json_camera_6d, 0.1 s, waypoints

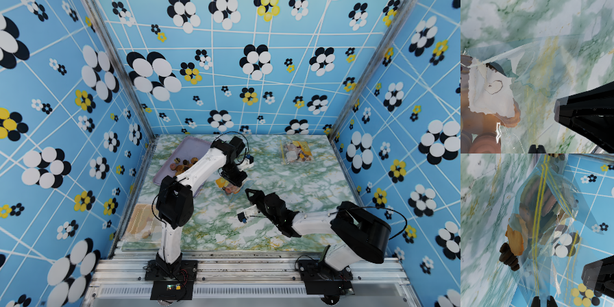R 81 172 857, -55 -40 73, -38 -66 -65, 6. L 41 140 845, 34 66 67, 65 35 -68, 2. Camera 886, -1 -63 -77
{"right": {"position": [0.081, 0.172, 0.857], "rotation": [-0.743, 0.637, -0.206, -0.385, -0.657, -0.648], "gripper": 0.006}, "left": {"position": [0.041, 0.140, 0.845], "rotation": [0.681, -0.664, 0.308, 0.648, 0.351, -0.676], "gripper": 0.002}}

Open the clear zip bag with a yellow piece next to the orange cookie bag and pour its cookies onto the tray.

{"right": {"position": [0.080, 0.176, 0.851], "rotation": [-0.752, 0.632, -0.186, -0.343, -0.617, -0.708], "gripper": 0.002}, "left": {"position": [0.039, 0.138, 0.840], "rotation": [0.672, -0.653, 0.350, 0.638, 0.271, -0.721], "gripper": 0.000}}
